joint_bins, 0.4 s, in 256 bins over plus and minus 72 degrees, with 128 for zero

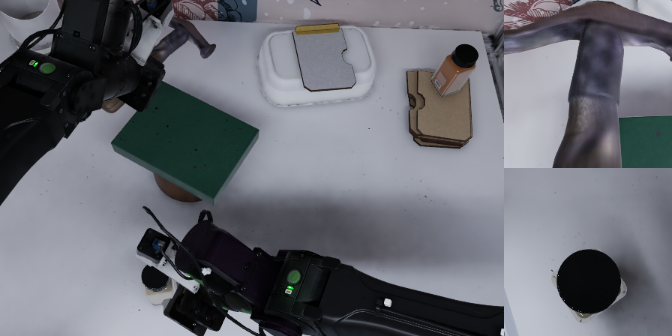R joints 67 89 62 -24 2 0, 159 75 141, 23 58 -78, 92 -38 -1, 70. L joints -20 98 93 -39 -3 15, 451 144 248, 68 -19 -71, -47 -85 -22, 31. Camera -12 4 833, 45 -3 -89, 1 -100 4

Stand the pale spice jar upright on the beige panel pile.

128 147 136 139 129 129 207 128 128 128 128 128 128 2
